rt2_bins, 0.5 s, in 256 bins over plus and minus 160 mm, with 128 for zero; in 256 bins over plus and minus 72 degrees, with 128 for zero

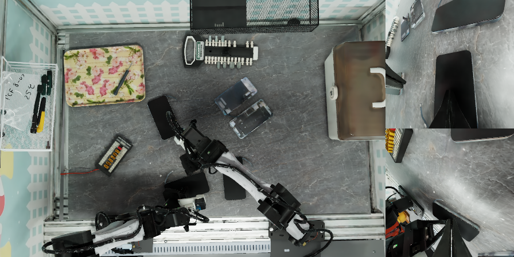R 218 101 65, -28 44 -85, 43 -74 -52, 0. L 132 97 24, 55 -43 -71, -83 -30 -46, 0. Camera 218 79 1457, 9 0 -100, 3 -100 0

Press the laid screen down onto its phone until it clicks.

0 128 128 128 128 128 128 255 129 127 127 125 126 128 255
